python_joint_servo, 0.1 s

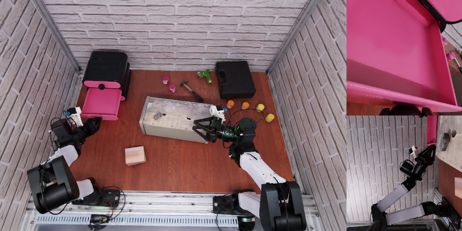R joints 9 71 27 43 -70 91, 261 -107 237, 20 98 -1, -3 0 -100, 47. L joints 29 76 23 17 44 -20, 330 350 98, 84 -33 -42, 4 -74 67, 29. Camera -94 -28 961, 48 2 -88, 6 -100 1
right.servo_j([0.150, 1.233, 0.476, 0.758, -1.224, 1.582])
right.gripper.move(0.047)
left.servo_j([0.513, 1.324, 0.404, 0.292, 0.776, -0.355])
left.gripper.move(0.029)

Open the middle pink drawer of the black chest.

right.gripper.move(0.048)
left.servo_j([0.513, 1.326, 0.405, 0.292, 0.778, -0.354])
left.gripper.move(0.022)
